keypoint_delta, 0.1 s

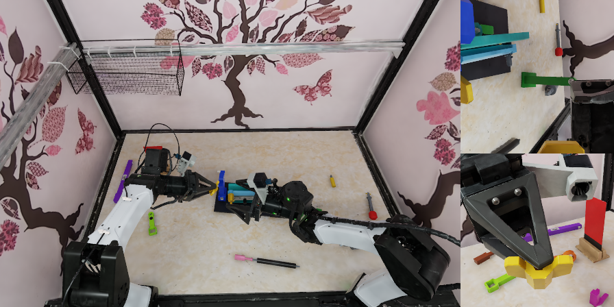R 14 677 400, -94 6 32, 33 7 94, 86. L -66 682 426, 89 42 19, 44 -90 -8, 24. Camera 894, 0 77 64, 100 0 0

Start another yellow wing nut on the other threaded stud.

R500500500498500496501500504 L499501500489523503510480498
